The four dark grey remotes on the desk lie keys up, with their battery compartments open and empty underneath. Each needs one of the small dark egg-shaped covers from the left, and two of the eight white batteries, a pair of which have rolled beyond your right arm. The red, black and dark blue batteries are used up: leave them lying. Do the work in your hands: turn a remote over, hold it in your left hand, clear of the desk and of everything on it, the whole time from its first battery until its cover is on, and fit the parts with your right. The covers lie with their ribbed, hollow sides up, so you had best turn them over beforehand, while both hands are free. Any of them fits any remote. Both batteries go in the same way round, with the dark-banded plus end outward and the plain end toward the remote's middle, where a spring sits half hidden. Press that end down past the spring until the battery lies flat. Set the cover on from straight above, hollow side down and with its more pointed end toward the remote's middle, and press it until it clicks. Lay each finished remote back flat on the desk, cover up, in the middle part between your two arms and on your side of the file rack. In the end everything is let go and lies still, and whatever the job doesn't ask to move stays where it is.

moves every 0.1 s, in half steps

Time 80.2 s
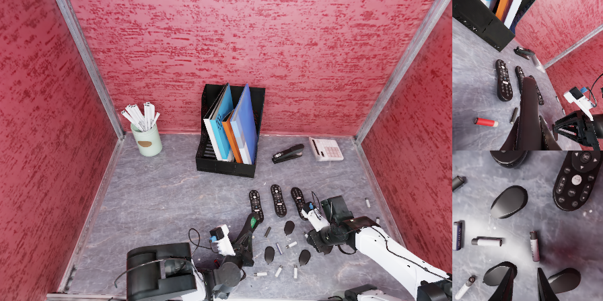C550 R579721331481595525588505547026 L522703329546513588557420482020

R510508522521476496500 L498502500440484387490
R504500519515484499500 L498502500453488412490
R501500515510490500500 L498506500464490431490
R497498512508494502500 L498508500475494454490
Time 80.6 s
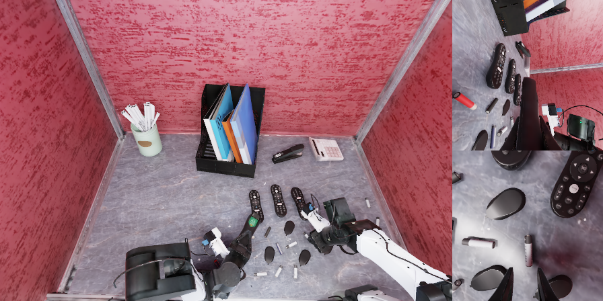C550 R580722333481594529585501553026 L522703329546513588520402504020

R498500508506494501500 L498506500482496468490
R499500506503496503500 L498506500490496481490
R499500504 L498506500494498491490
R497500503 L498508500497498495490
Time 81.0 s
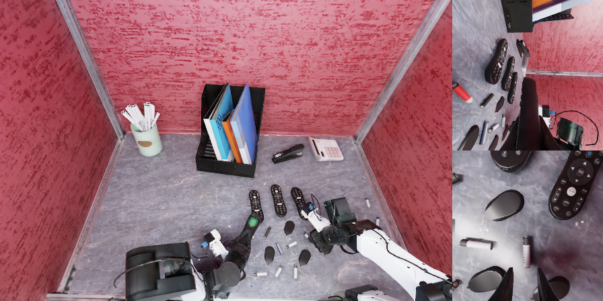C550 R581722334481593530584500554026 L523703329547513588506401511020

R495500503 L498508500
R496500501 L498508500
L498508500
L498508500
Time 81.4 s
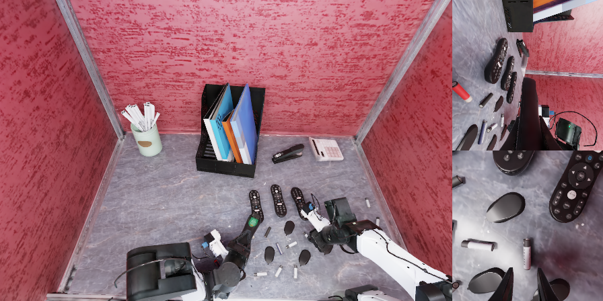C550 R580722334480593531584500555026 L523703329547512588505401511020

L498506500
L498504500
hold
hold
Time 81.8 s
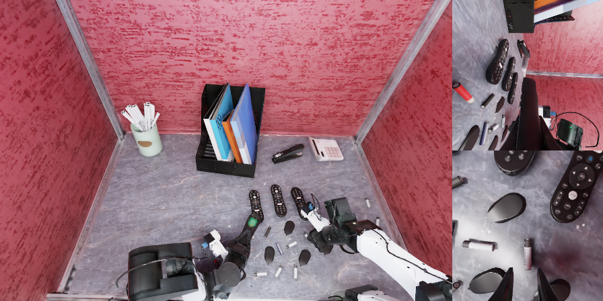C550 R580722334479593531584501555026 L522704330546513588505401512020

hold
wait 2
R504526499500498498500
R506550499500496498500
R506552499
